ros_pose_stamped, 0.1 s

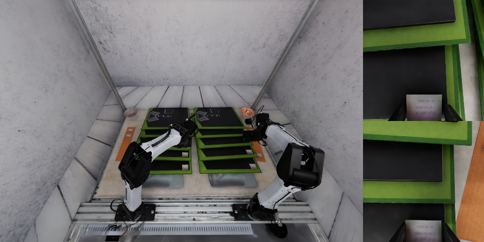R 397 -377 90, 33 3 -94, 6 -100 -1, 42. L 353 53 94, 32 -2 -95, -7 -100 0, 41. Camera -59 61 801, 66 0 -75, 0 -100 -1
right_pose: {position: {x: 0.3971, y: -0.3774, z: 0.0903}, orientation: {x: -0.985, y: -0.028, z: -0.168, w: 0.009}}
right_gripper: {position: 0.0417}
left_pose: {position: {x: 0.3525, y: 0.0530, z: 0.0940}, orientation: {x: 0.986, y: -0.035, z: 0.165, w: 0.004}}
left_gripper: {position: 0.0413}

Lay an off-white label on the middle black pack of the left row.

right_pose: {position: {x: 0.3976, y: -0.3773, z: 0.0927}, orientation: {x: -0.985, y: -0.030, z: -0.170, w: 0.008}}
right_gripper: {position: 0.0317}
left_pose: {position: {x: 0.3546, y: 0.0521, z: 0.0950}, orientation: {x: 0.985, y: -0.033, z: 0.168, w: 0.007}}
left_gripper: {position: 0.0313}
